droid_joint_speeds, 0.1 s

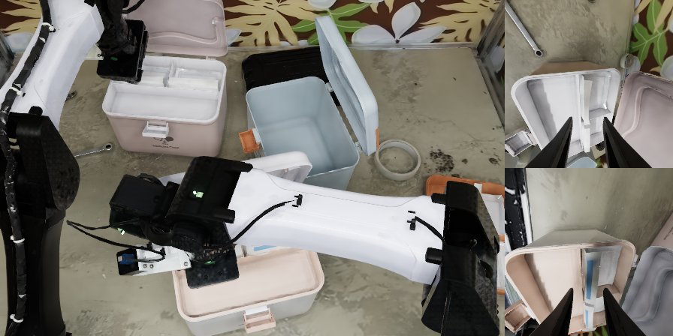R joints 71 113 105 -75 12 -30, 159 67 155, 23 2 -97, 96 19 23, 42. L joints -11 131 134 -71 -1 -94, 515 210 174, 35 -4 -93, 93 -12 36, 42. Camera -98 16 789, 54 -2 -84, -3 -100 0

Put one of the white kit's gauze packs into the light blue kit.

[-0.03, 0.00, -0.09, 0.10, -0.06, -0.06, 0.56, 0.00, 0.00, 0.00, 0.00, 0.00, 0.00, 0.56]
